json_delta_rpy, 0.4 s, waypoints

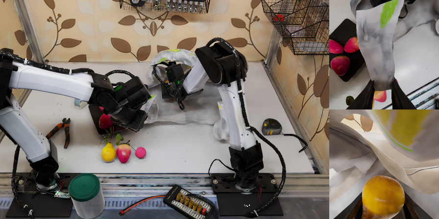R 477 -89 25, 83 13 -55, 17 -99 2, 60. L 167 36 110, 50 -25 -83, -46 -89 -2, 29. Camera -521 -55 756, 76 0 -65, 0 -100 0

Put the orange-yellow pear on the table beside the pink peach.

{"right": {"position": {"x": -164.9, "y": -13.2, "z": 18.1}, "rotation": {"roll": 0.8, "pitch": -1.0, "yaw": 3.3}, "grip": 0.60}, "left": {"grip": 0.26}}
